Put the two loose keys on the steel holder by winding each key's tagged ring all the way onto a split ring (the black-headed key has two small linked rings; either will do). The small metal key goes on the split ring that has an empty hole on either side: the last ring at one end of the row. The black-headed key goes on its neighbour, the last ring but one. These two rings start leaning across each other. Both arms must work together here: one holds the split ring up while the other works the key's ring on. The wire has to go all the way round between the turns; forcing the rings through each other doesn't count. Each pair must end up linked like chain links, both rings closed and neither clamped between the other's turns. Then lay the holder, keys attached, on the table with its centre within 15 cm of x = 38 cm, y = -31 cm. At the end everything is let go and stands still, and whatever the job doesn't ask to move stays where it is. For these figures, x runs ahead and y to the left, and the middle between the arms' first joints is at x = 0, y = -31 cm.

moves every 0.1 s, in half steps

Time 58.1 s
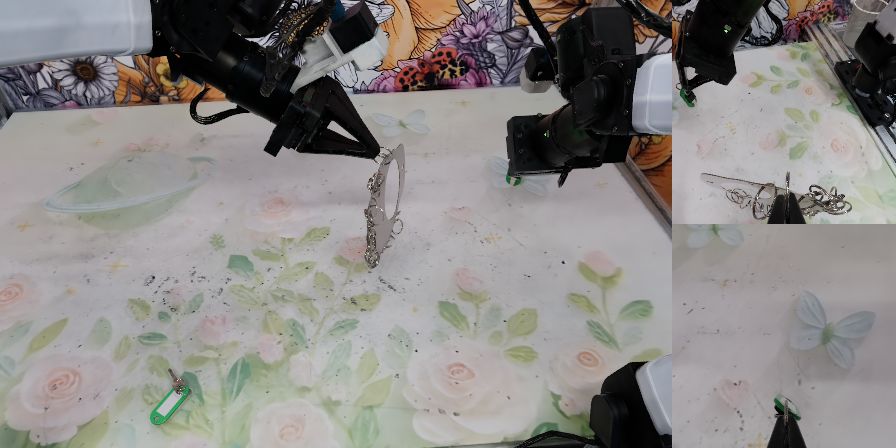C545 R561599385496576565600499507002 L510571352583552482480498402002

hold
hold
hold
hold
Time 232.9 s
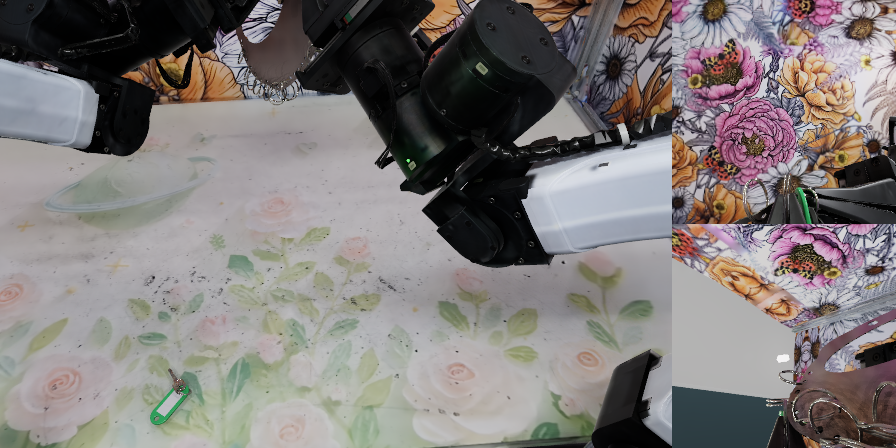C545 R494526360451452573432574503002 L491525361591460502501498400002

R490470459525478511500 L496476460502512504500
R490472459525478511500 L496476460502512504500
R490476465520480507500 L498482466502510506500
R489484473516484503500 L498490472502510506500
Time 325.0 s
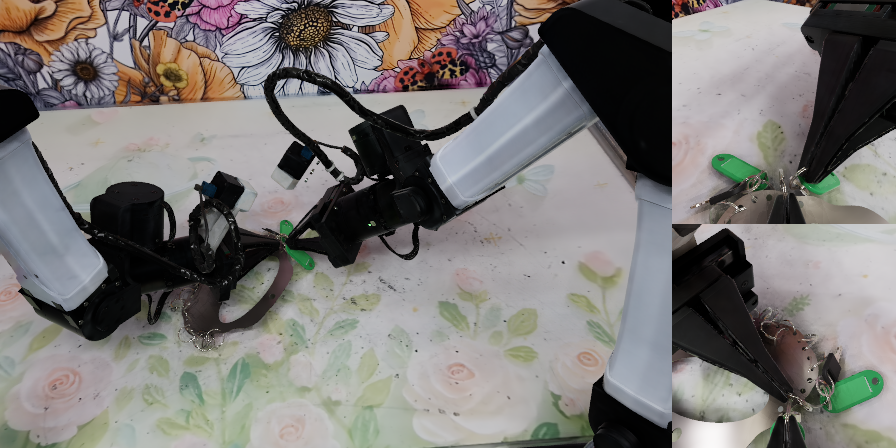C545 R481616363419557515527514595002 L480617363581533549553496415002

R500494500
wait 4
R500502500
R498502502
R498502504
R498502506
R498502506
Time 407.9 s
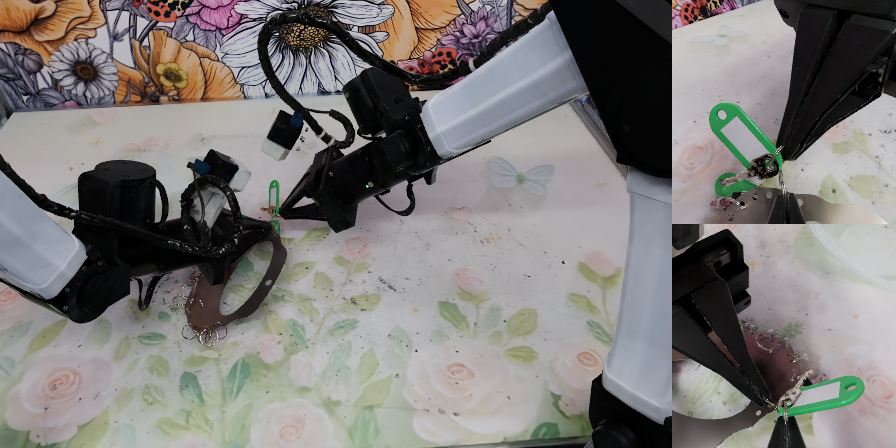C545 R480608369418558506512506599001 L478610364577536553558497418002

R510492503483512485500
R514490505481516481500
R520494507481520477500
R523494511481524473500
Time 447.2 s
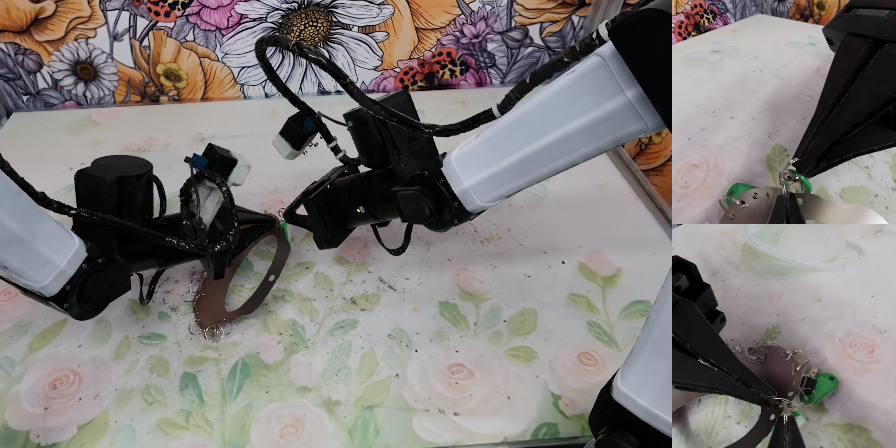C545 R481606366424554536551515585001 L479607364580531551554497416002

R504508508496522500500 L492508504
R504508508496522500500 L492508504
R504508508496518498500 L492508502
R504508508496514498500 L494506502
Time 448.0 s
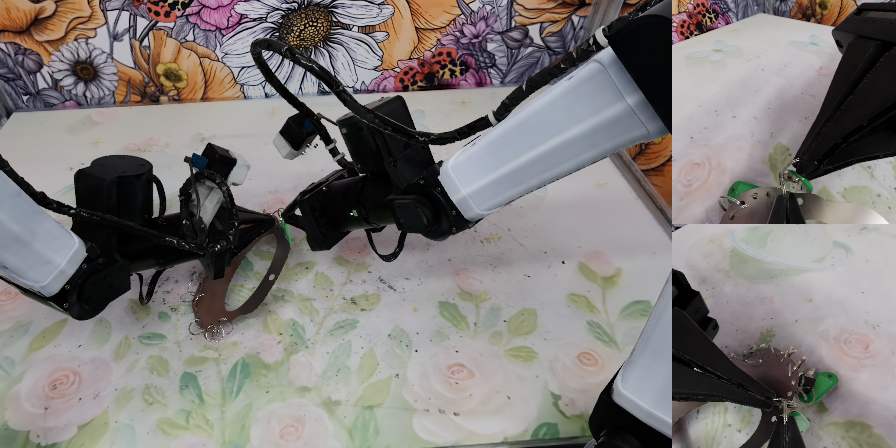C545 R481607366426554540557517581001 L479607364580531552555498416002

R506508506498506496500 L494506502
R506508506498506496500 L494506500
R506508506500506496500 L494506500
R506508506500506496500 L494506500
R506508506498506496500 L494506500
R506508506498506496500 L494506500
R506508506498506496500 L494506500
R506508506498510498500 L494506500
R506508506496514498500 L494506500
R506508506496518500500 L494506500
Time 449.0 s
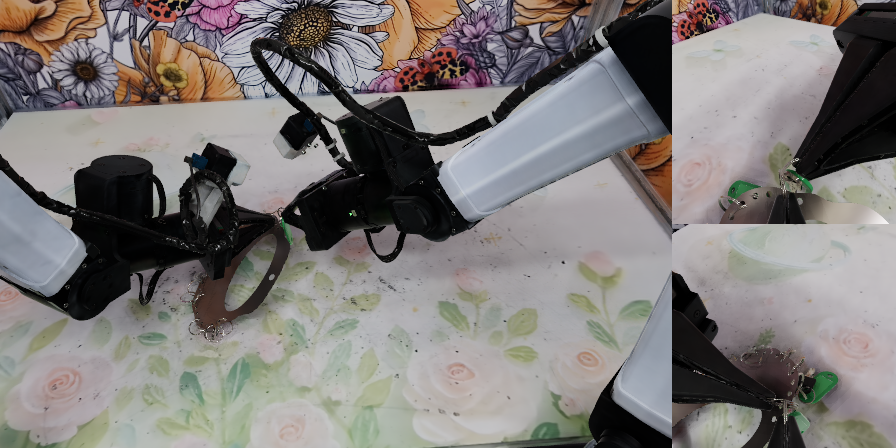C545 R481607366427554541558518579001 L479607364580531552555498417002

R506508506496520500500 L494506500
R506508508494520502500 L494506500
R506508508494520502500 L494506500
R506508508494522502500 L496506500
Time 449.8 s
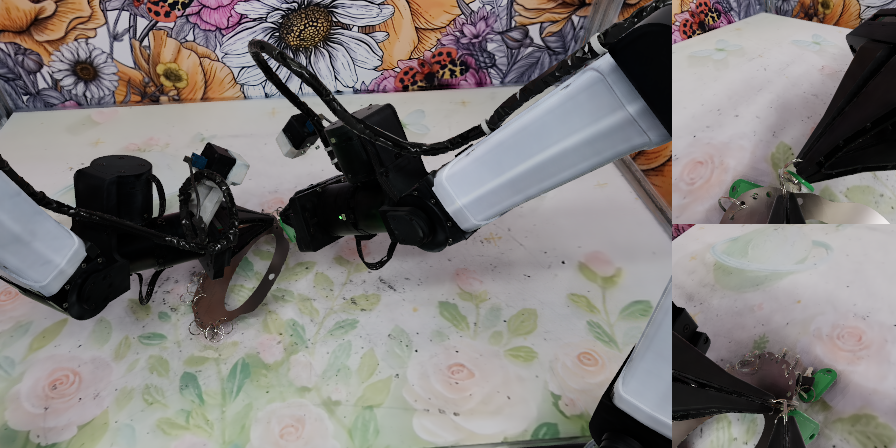C545 R480607367431554548567523570001 L479608365579532552556498417002

R510510509496522502500 L496506498
R510510509496518500500 L498506498
R510510509498514498500 L498506498
R510510509498512496500 L498506498
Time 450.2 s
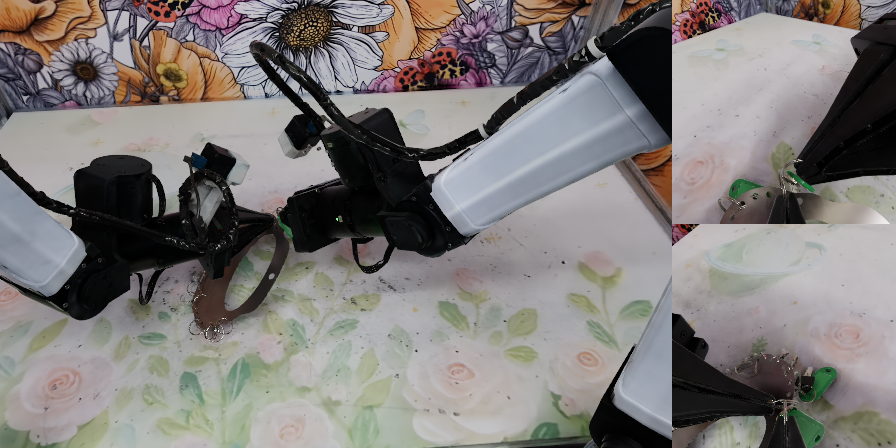C545 R480607367432554551570525567001 L478608365579532552556498417002

R510510509498510496500 L498506498
R510510509498510496500 L498506498
R510510509498510496500 L498506498
R510510509500508496500 L498506498
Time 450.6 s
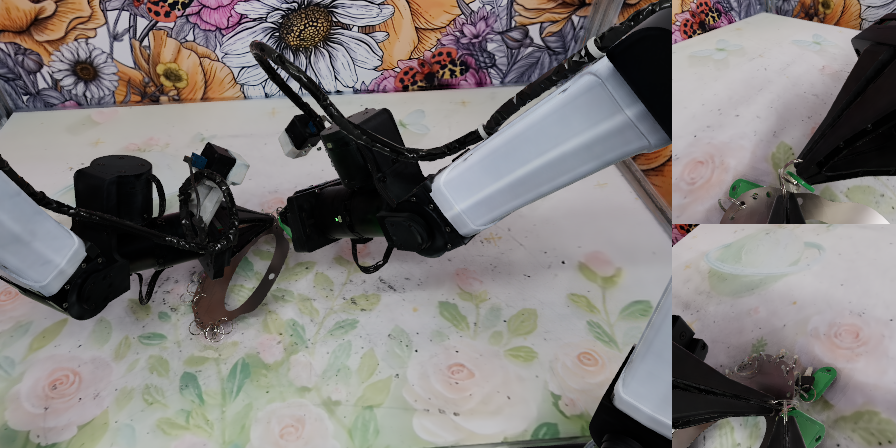C545 R480607367433554551570526566001 L478608365579532552556498417002

R510510509500508496500 L498506498
R510510509500508496500 L498506498
R510510509500508496500 L498506498
R510510509500508496500 L498506498
R510510509500508496500 L498504498
R510510509500508496500 L498506498
R512510509496508496500 L498506498
R512510509494508498500 L498506498
R512510509490508499500 L498506498
R513510511486508499500 L498506498
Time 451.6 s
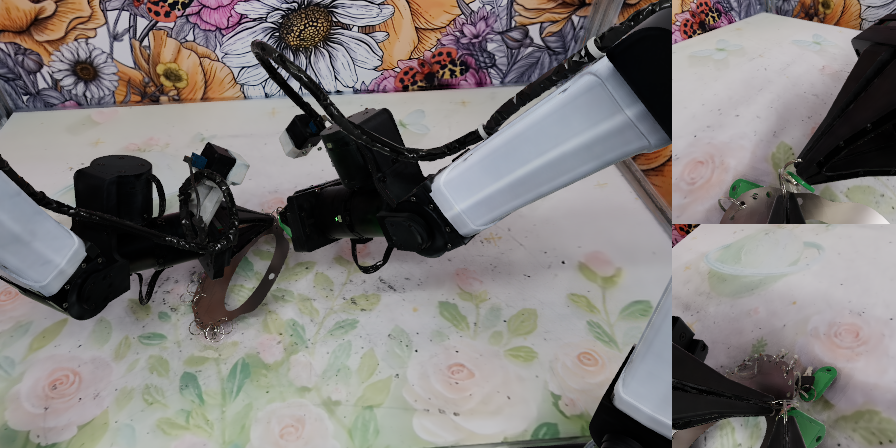C545 R480607367433554551571527566001 L478608365579532552556498417002

R513510511484506501500 L498506498
R513510511482506501500 L498506498
R513510511482506501500 L498506498
R515510511482506501500 L498506498
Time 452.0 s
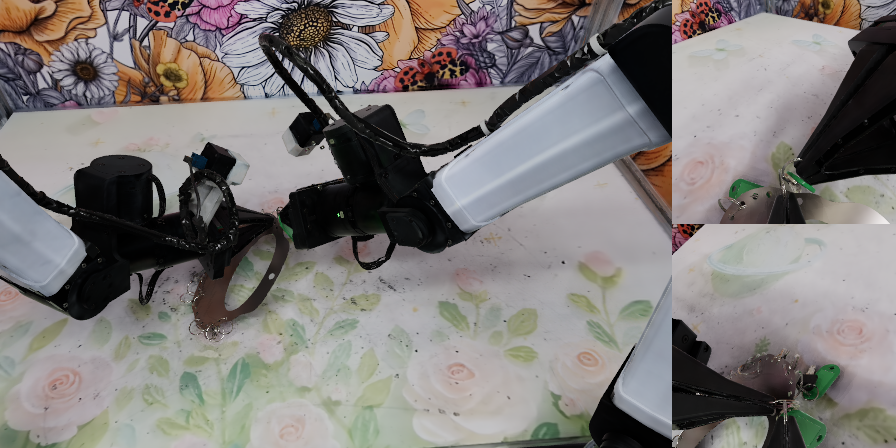C545 R480606367431554548570532564001 L479608365579532552556498417002

R515510513482506501500 L498506498
R515510513480506499500 L496506498
R515510513484506497500 L496506498
R513510513486506497500 L496506498
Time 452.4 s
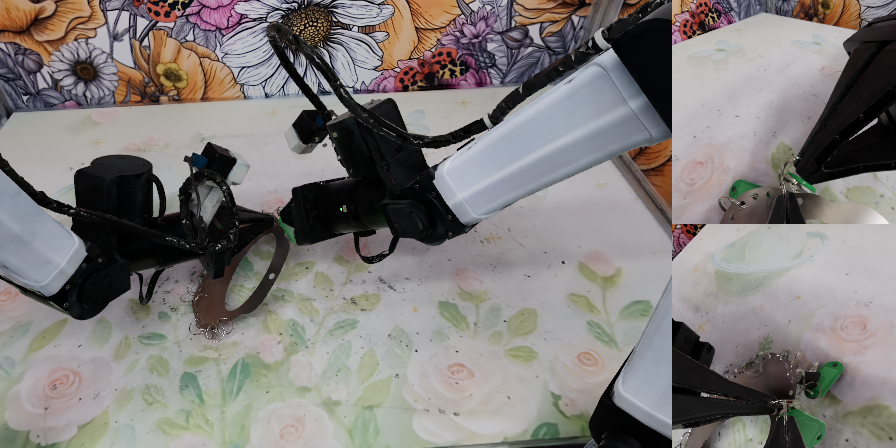C545 R480606367430555545569536563001 L479607365579531552556498417002

R513510513490506495500 L496506498
R513512513492506496500 L496506498
R513512513492506496500 L496506498
R513512513492506496500 L496506498
R513512513492506496500 L496506498
R513512513492506494500 L496506498
R513512513494506494500 L496506498
R513512513494506494500 L496506498
R513512513494506494500 L496506498
R513512513494506494500 L496506498
R513512513494508494500 L496506498
R513512513492502496500 L496506498
R515512513490498497500 L496506498
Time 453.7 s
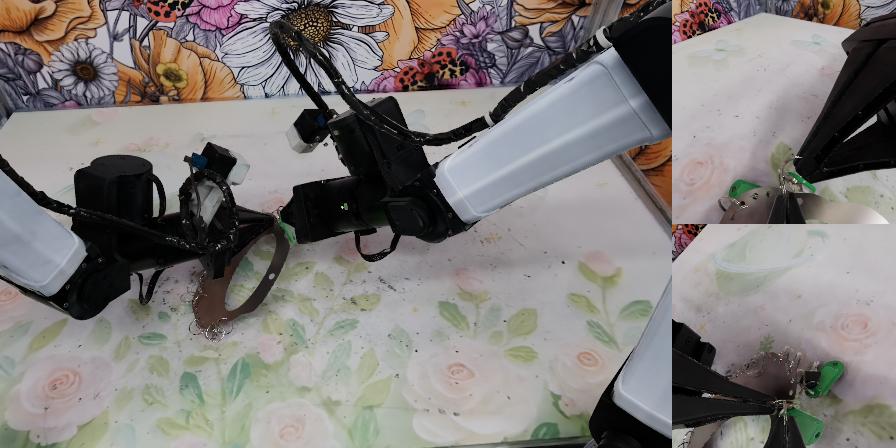C545 R481606367429555544568538563001 L479607365579531552556498417002

R515512513488494497500 L496506498
R513512515486490497500 L496506498
R513514515486490497500 L494508498
R513516515486488497500 L494510498
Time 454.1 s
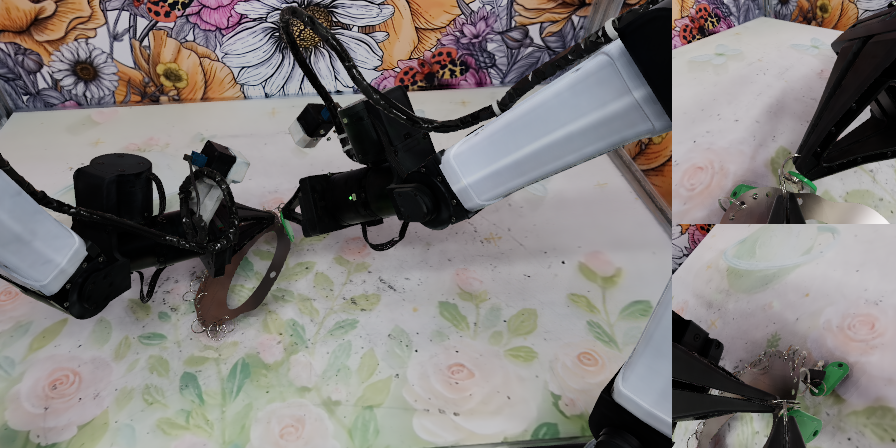C545 R481605367425555537563542565001 L479607365580530552555498417002

R511520513486488495500 L494512496
R511520515488488495500 L492514496
R511520515488488497500 L492514496
R511522515488488497500 L492514496
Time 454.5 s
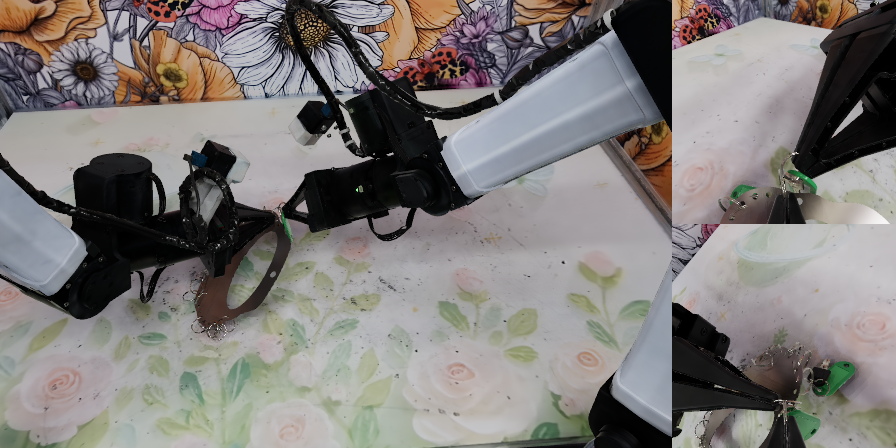C545 R481605367422555529557546568001 L479606365580530552555498417002

R511522515488492495500 L492514496
R511520513490498495500 L492514496
R511522513492500494500 L492514496
R511522513492502494500 L492514496
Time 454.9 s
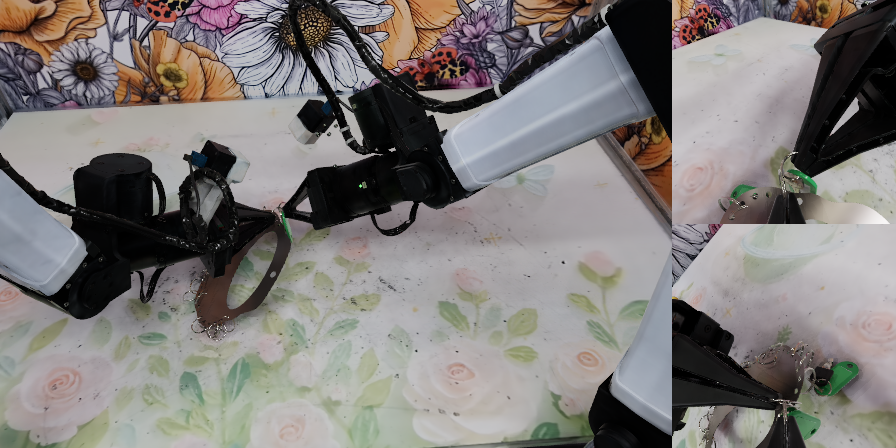C545 R481605367420555525554547569001 L479606365580530552555498417002

R509522513492502494500 L492514498
R509520515492502494500 L492514498
R509520515494502494500 L492514498
R509520515494504494500 L492514498
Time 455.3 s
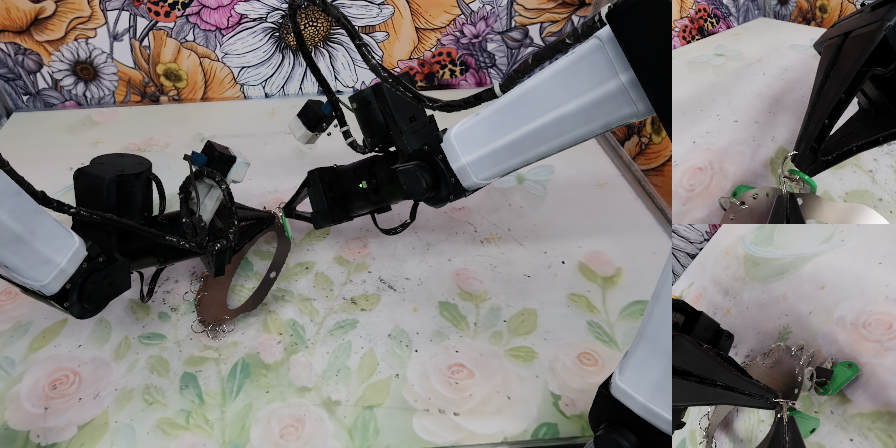C545 R481605367420555525554547569001 L479606365580530552555498416002

R509520513494504494500 L492514498
R511522515494504494500 L492514498
R509522515494504494500 L492514498
R509520513494504494500 L492514498
R509522515494504494500 L492514498
R511522515494504494500 L492514498
R511524515494504494500 L492514498
R511526515494504494500 L492514496
R511528515494504494500 L492514498
R511530515494504494500 L492514498
R511530515494504494500 L492514498
R511530515494504494500 L492512498
R511530515494504494500 L492512498
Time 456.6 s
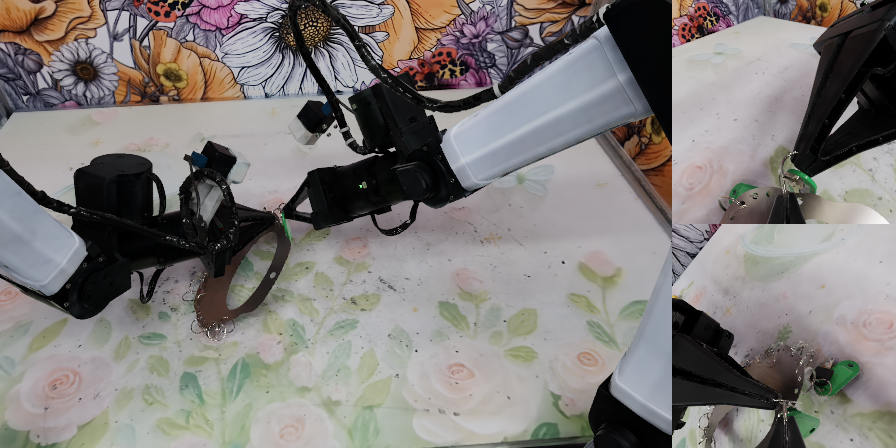C545 R481605367420555524554548569001 L479607365580531552555498416002

R511528515494504494500 L494512498
R511528515494504494500 L494510498
R511528515494504494500 L492510498
R511528515494504494500 L492510498
R511528515494504494500 L494510498
R511526515494504494500 L494510498
R511526515494504494500 L494510498
R511526515494504494500 L494510498
R511528515494504494500 L494510498
R511526515494504494500 L494510498
R511526515494504494500 L494510498
R511528515492504496500 L494510498
R511528515488504497500 L494510498
R511526515486504499500 L494510498
R511526515484504499500 L494510498
R509526515480504499500 L494508498
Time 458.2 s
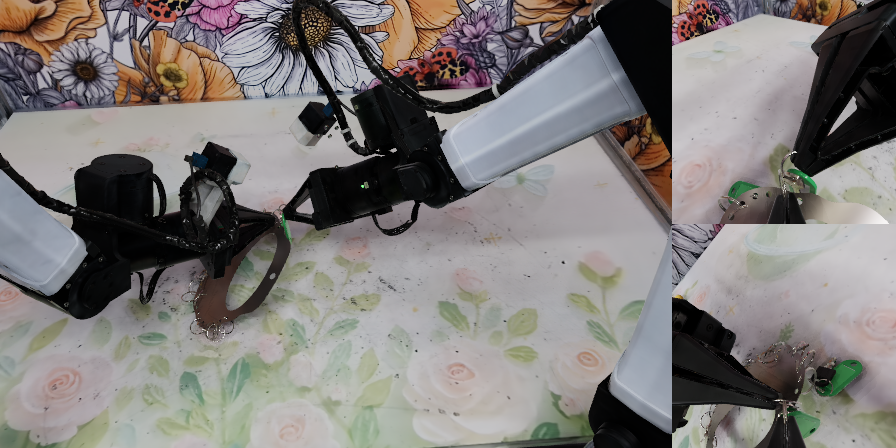C545 R481606367419554522552550569001 L479607365580531552555498417002

R509526515480506501500 L494508498
R509526515478506501500 L494508498
R511524513478506501500 L494508498
R509524513478506501500 L494506498
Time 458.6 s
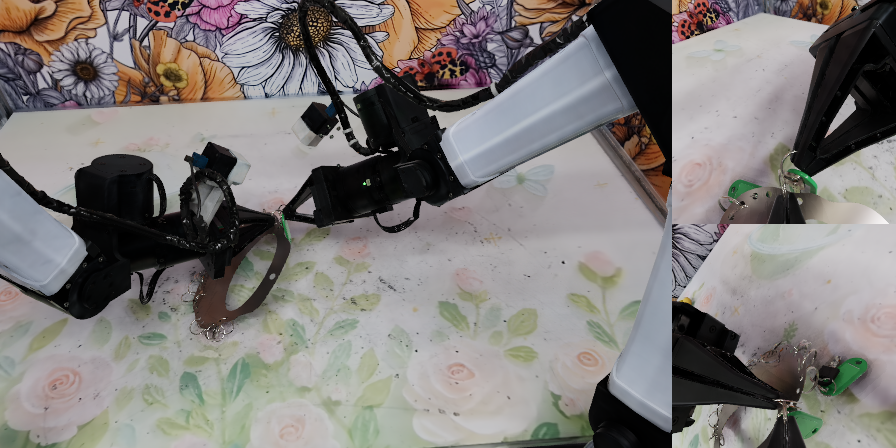C545 R481606367417553520551555567001 L479607365580531552555497417002

R509524513478506501500 L494506498
R509524513480506499500 L494506498
R511524513484504497500 L494506498
R509524513486504495500 L494506498
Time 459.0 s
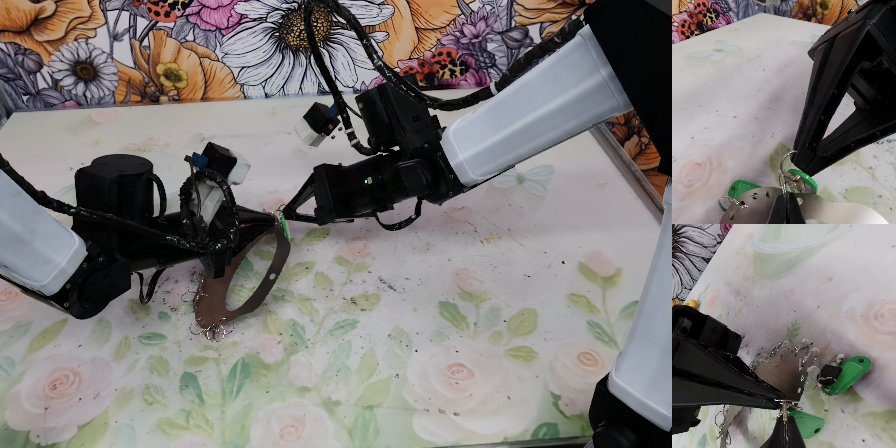C545 R481606367416552517550559564001 L479607365580531552555497417002

R509524513486504495500 L494506498
R511524513488506495500 L494506498
R511524513488506495500 L494506498
R509524513488506493500 L494506498
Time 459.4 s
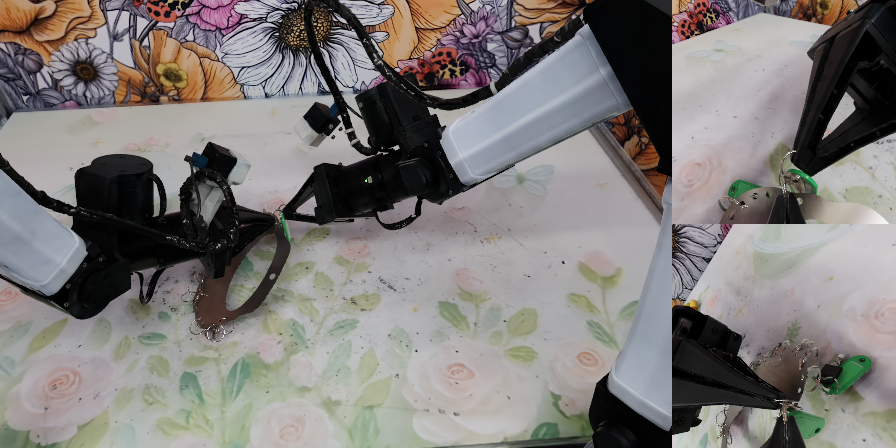C545 R481606367416552517550559564001 L479607365580531552555497417002

R509524513488504493500 L494506498
R511524513490504493500 L494506498
R511524513490504493500 L494506498
R511524513490504495500 L494506498
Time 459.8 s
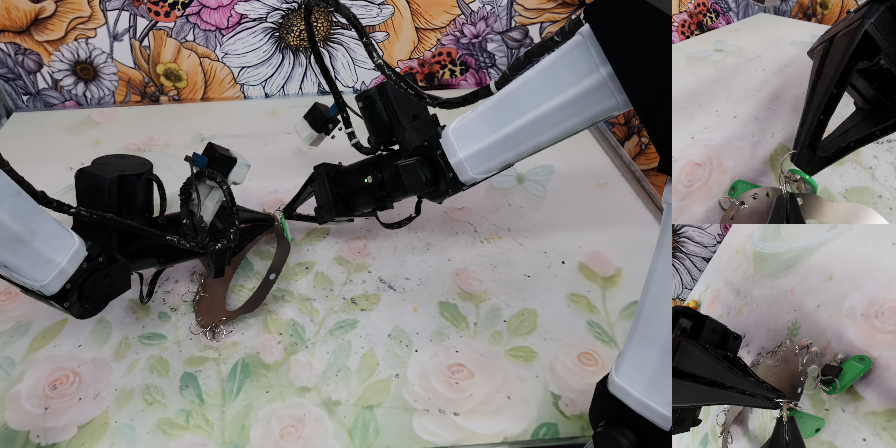C545 R481606367416552517550559563001 L479607365580531552555497417002

R509524513490504495500 L494506498
R511524513490504495500 L494506498
R511526513490504495500 L494506498
R511526515490504495500 L492504498
R511526515490504495500 L492504498
R511526515490506493500 L492502496
R513526515490506493500 L490502495
R513526515490506493500 L490500495
R513528515490506493500 L490500495
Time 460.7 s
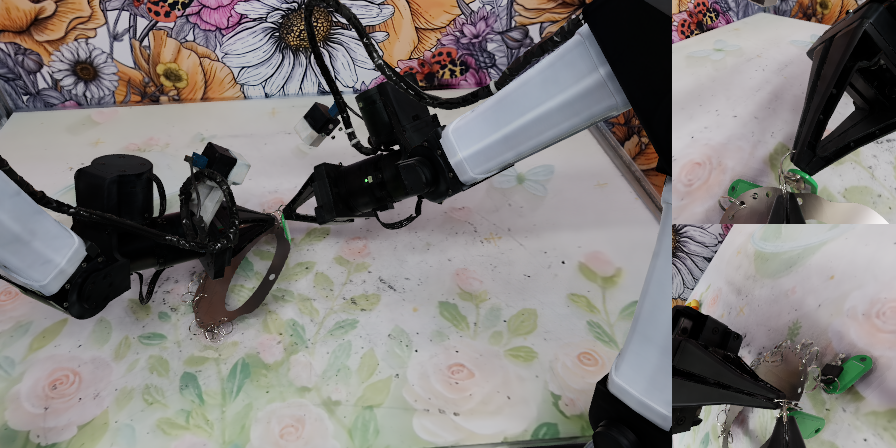C545 R481606367416552516549560563001 L479607364580532552555497417002

R513528517490506493500 L490502495
R513528517490506493500 L490502495
R513528517490506493500 L490502497
R513528517490506493500 L492500498
R513526517492506494500 L492500498
R513526517492506494500 L492500498
R513526517492506494500 L492500498
R513526517492506494500 L492500498
R513526517492506494500 L492500498
R513526517492506494500 L492500498
R513526517492506494500 L492500498
R513526517492506494500 L492500498
R513526517492508494500 L492500498
R513524515494508492500 L492500498
R513522515494508492500 L492500498
R513520513496508492500 L492500498
R513518513497510490500 L492500498
R513518511499510490500 L492500498
R513518511499510490500 L492500498
R513518511499510490500 L492500498
R513518511499510490500 L492502498
R513518511499510490500 L492502498
R513518511499510490500 L492502498
R513518511497510490500 L492502498
R513518511497510490500 L492502498
R513518511499510490500 L492502498
R513518511499510490500 L492502498
R513518511497510490500 L492502498
R513518511497510490500 L492502498
R513518511497510490500 L492502498
R513518511499510490500 L492502498
R513518511497514490500 L492502498
R511518511497520490500 L492502498
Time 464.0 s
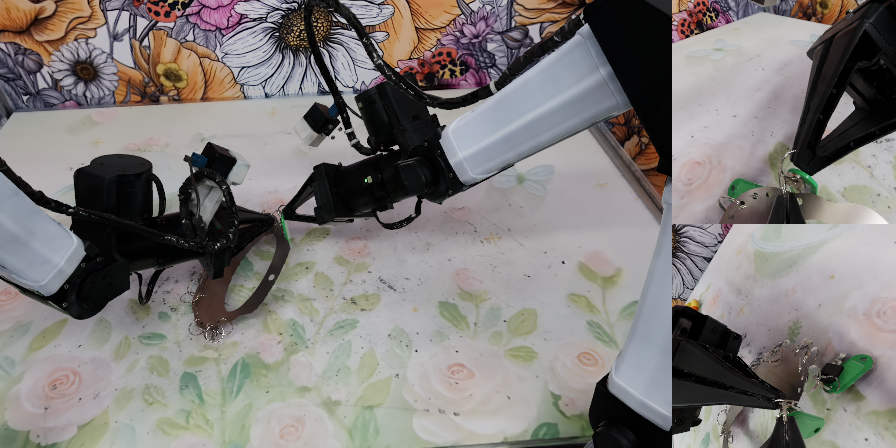C545 R481606367416552516549560563001 L479607364580532552555497417002

R511518511497524490500 L492502498
R511518511498528492500 L492502498
R511518511498528492500 L492502498
R511518511496528494500 L492502498
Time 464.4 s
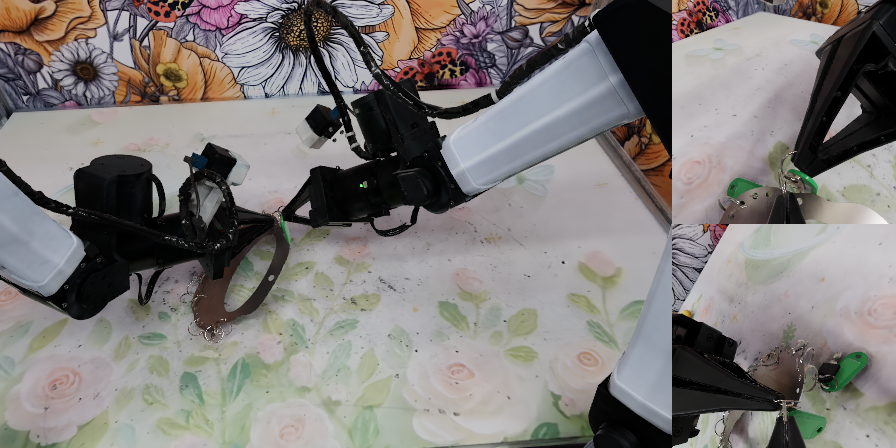C545 R481606367419553524556559559001 L479607364580532552555497417002

R511518511496528494500 L492500498
R511516511496530494500 L492500500
R511516511496530492500 L492500500
R511516511496530492500 L492498500
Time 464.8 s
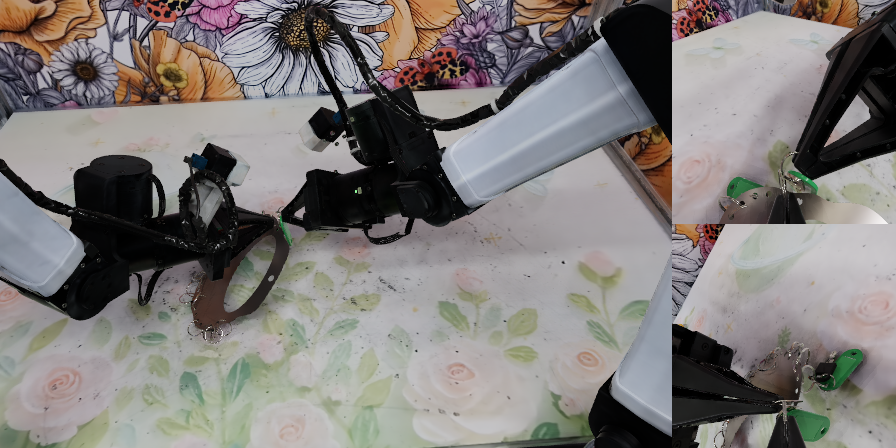C545 R481606366421553531561559553001 L479608364579532552555497417002

R511516511496528494500 L492500500
R509516511498528494500 L492500500
R509516511498528494500 L492500500
R509514511498530494500 L492498500
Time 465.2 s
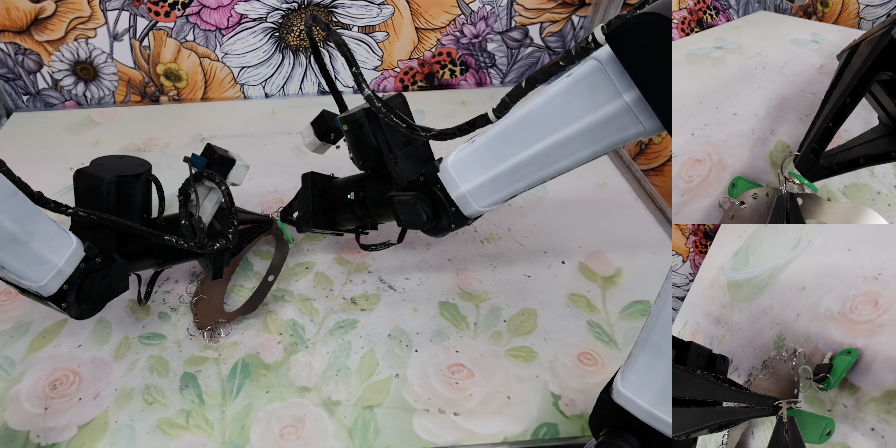C545 R480606366424554537565559547001 L478608364579532552555497417002

R511516511498524494500 L494498498
R513514511498518494500 L494498498
R513514511498512494500 L494498498
R513514511498510494500 L496498498
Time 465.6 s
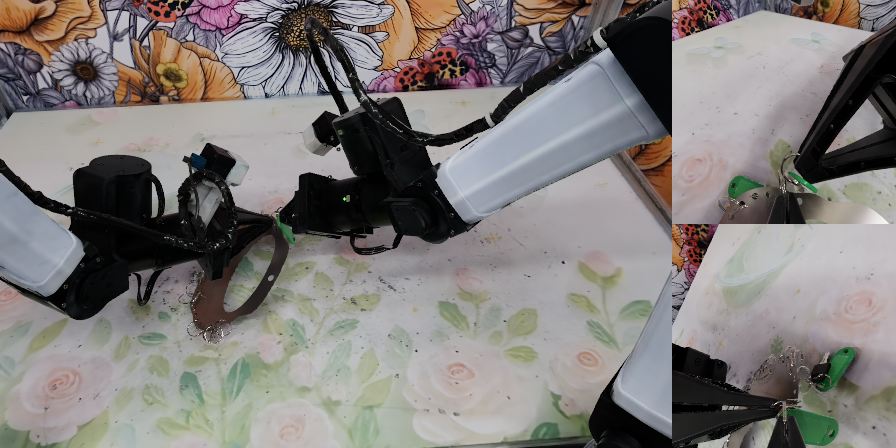C545 R480606367427554541568559543001 L478608364579532552556497417002

R513514511498510492500 L494498498
R513514511498510492500 L494498498
R513514511498510492500 L494498498
R513514511498510492500 L494498498
R513514511498510492500 L494498498
R513514511498510492500 L494498498
R513514511498510492500 L494498498
R513514511498510492500 L494498498
R513514511500510492500 L494498498
R514516509498510492500 L494498498
R516518509498510492500 L494498498
R516518509499510490500 L494498498
R518520509497510490500 L494498498
R518522507497510490500 L494498498
R520522507497510488500 L494498498
R520524507495510488500 L494498498
R522526505495510488500 L494498498
R522526505495510488500 L494500498
R522526505495510488500 L494500498
R522526505495510488500 L494500498
R522526505495510488500 L494500498
R522526505495510488500 L494500498
R522526505495510488500 L494500498
R522526505495510488500 L494500498
R522526505495510488500 L494500498
R522526505495510488500 L494500498
R522526505495510488500 L494500498
R522526505495510488500 L494500498
R522526505495510488500 L494500498
R522526505495510488500 L494500498
R522524507497512488490 L494498498
R522524509497512488499 L494498498
R523522511497514488499 L494500498
R523522513499514488499 L494500498
R523522515499514488499 L494500498
R523520517501516488499 L494500498
R525520519501516488499 L494500498
R525518521501518488499 L494500498
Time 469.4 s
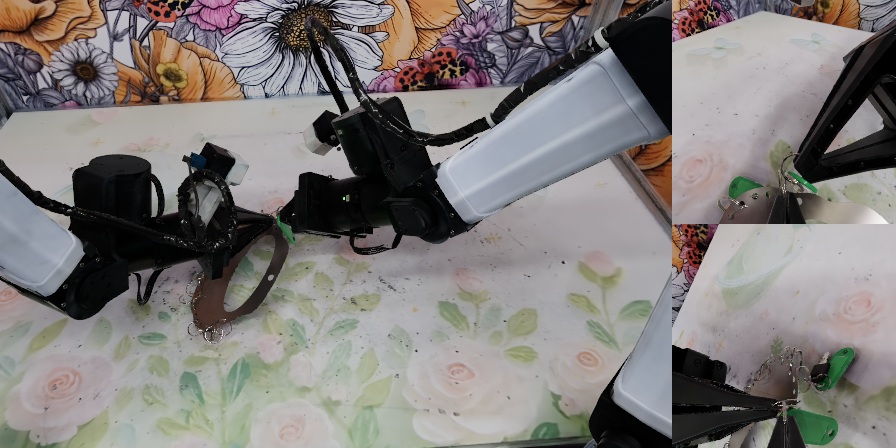C545 R480606367427554542568559543001 L478607364579532552556497417002

R525518521501516488499 L494500498
R525518521501516488499 L496500498
R525518521501516488499 L494500498
R525518519501516488499 L494500498
R525518519501516488499 L494500498
R525518519501516488499 L496500498
R525518519501516488499 L494500498
R525518519501516488499 L494500498
R525518521501516488499 L494500498
R525518519501516488499 L496500498
R525518519501516488499 L496500498
R525518519501516488499 L496500498
R525518519501516488499 L496500498
R521516515501514488499 L494500498
R517516511499510490499 L494500498
R514516507498508492499 L494500498
R510514503496506494499 L494500498
R510514505490500491499 L494500498
R510514505482494491499 L494500498
R508514504477488489499 L494500498
R508516502473482488499 L494500498
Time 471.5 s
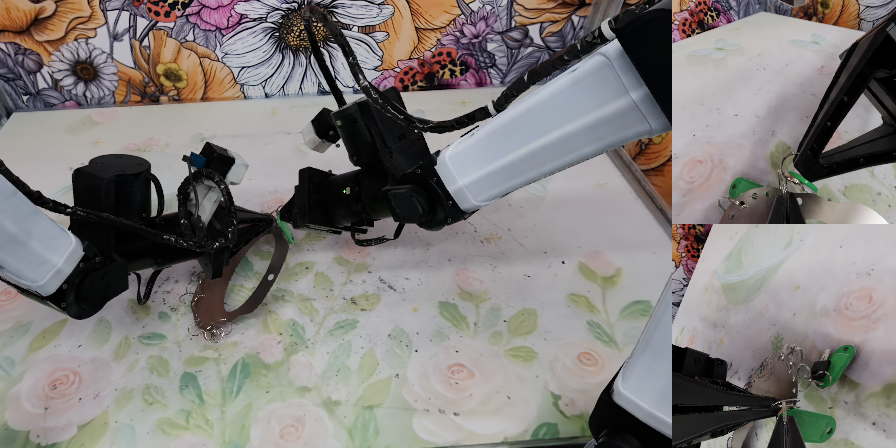C545 R480605367427557537568561542001 L478607364579532552556497417002

R506518502470480490499 L494502498
R504520502470480490499 L494504496
R504522502470478490499 L494506496
R504522500470478490499 L496506496
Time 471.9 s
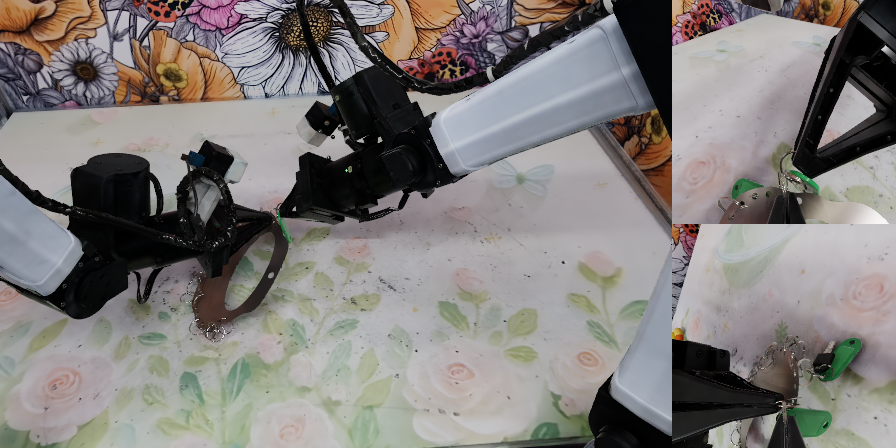C545 R480605367425562523565564541001 L478607365579531553556497417002

R504522498468478490499 L496506494
R502522498468478490499 L498506494
R504522496476484493499 L498504494
R504522496482490495499 L498504492
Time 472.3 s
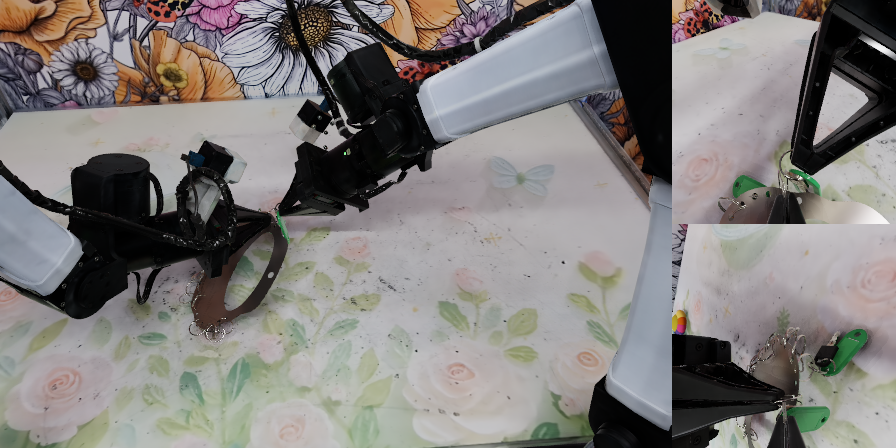C545 R480605368426566510564566540001 L478607365578532553557497418002

R504520494488494497499 L500502492
R504520496488496497499 L500502492
R504520496490496497499 L498502494
R502520496490496497499 L498502494
R502520496490496497499 L498502494
R504520498490496497499 L498502494
R504520496490496497499 L498502494
R502520498490496497499 L498502494
R502520498490496497499 L498502494
R502520498490496497499 L498502494
R502520498490496497499 L498502494
R506520496488498495499 L498502494
R508522494488498493499 L498502494
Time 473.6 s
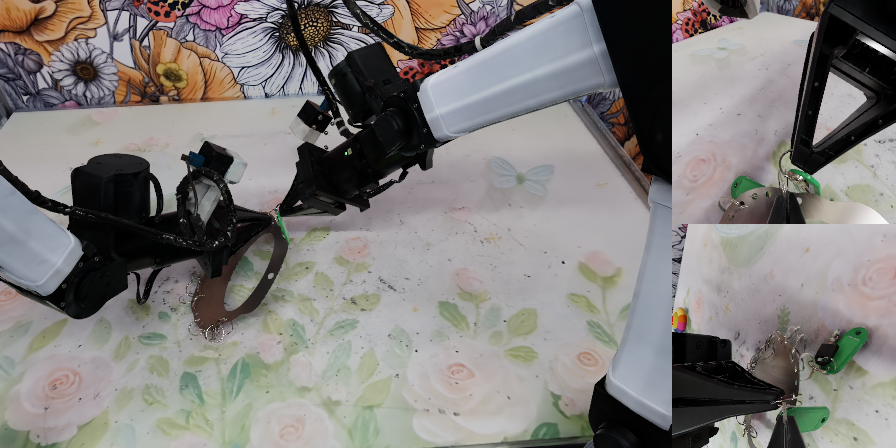C545 R480605367426566509564566540001 L478607365579532553556497417002

R510522493488500493499 L498502494
R513524491488500491499 L498502494
R515524489489502489499 L498502496
R517526489489502489499 L498502496
R519526487489504487499 L498502496
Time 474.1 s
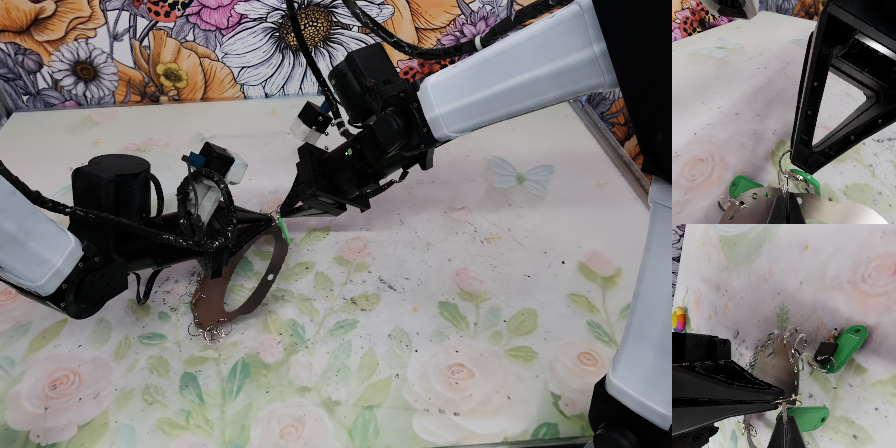C545 R480606367426567509564566540001 L478607364579532552556497417002

R521526485487504485499 L496500496
R521526487489504485499 L496500496
R521526487489504485499 L496500498
R519526489491504487499 L494500500
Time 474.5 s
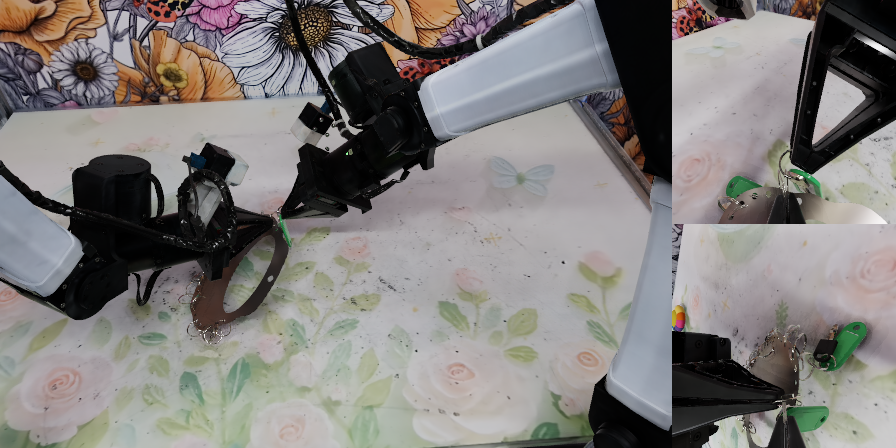C545 R481606366426567508564566539001 L478607364580532551555496417002

R519526491491504487499 L494500500
R519526491491504487499 L494500502
R519526491491504487499 L494500502
R519526491491504487499 L494500502
R519526491491504487499 L494500502
R519526491491504487499 L494500502
R519526491491504487499 L494500502
R519526491491504487499 L494500502
R519526491491504487499 L494500502
R519526491491504487499 L494500502
R518526493491506485499 L494500502
R520526495493506486499 L494500502
R522526497493508486499 L494500502
R522526499495508484499 L494500502
R524526501495508484499 L494500502
R526526503497510482499 L494500502
R526526505497510482499 L494500502
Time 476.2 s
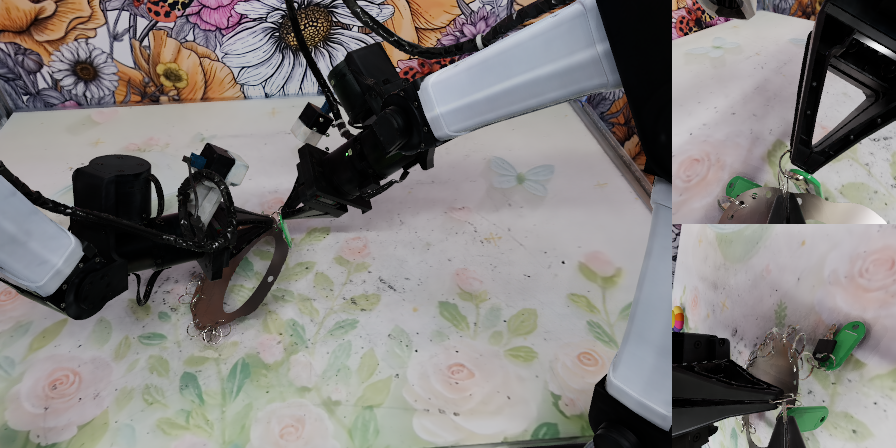C545 R481606366427568509565565538001 L478607364580532551555496417002

R528526510499512482499 L494500502
R528526510497510482499 L494500502
R528526510497510482499 L494500502
R528526508497510484499 L494500502
R528526510497510484499 L494500502
R528526510497510484499 L494500502
R528526508497510484499 L494500502
R528526510497510484499 L494500502
R528526508497510484499 L494500502
R526526507497510484499 L494500502
R528526510497510484499 L494500502
R528526510497510484499 L494500502
R526526507497510484499 L494500502
R526526509497510484499 L494500502
R526526507497510484499 L494500502
R526526507497510484499 L494500502
R526526509497510484499 L494500502
R526526507497510484499 L494500502
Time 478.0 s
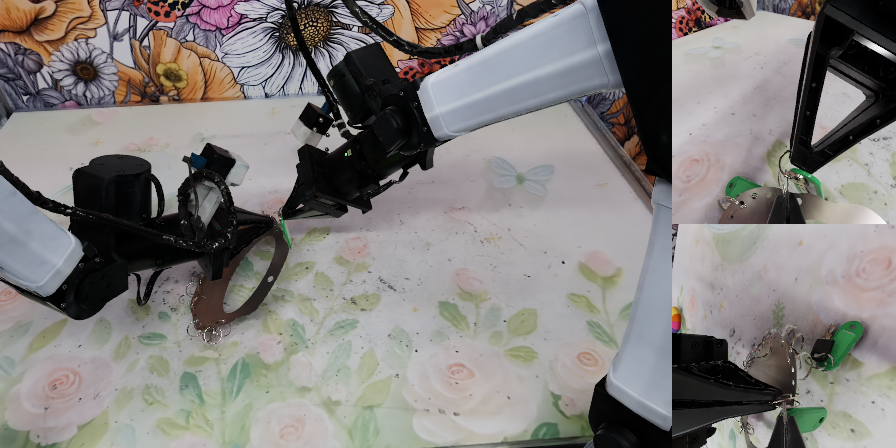C545 R481606366428568509566565538001 L479607364580532551555496417002

R526526507497510484499 L494500502
R524524507496512492499 L494500502
R522524507496516500499 L494500502
R518520505496516508499 L492502502
